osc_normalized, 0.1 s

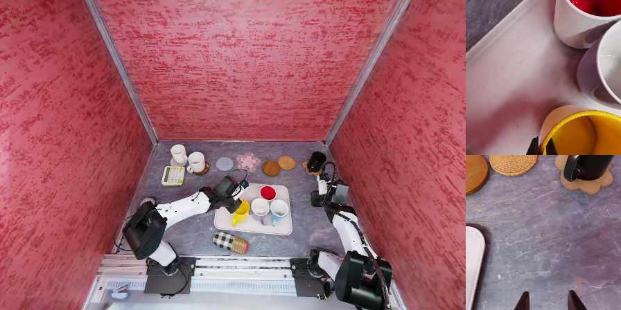R 294 -356 111, 70 -1 -72, 0 -100 0, 32. L 259 27 97, 35 -43 -83, -77 -63 0, 9. Camera -149 37 928, 64 1 -76, 1 -100 0

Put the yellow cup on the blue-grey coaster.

[0.000, 0.000, 0.000, 0.000, 0.000, 0.000, 0.34, 0.003, 0.001, 0.032, 0.000, 0.000, 0.000, 1.00]
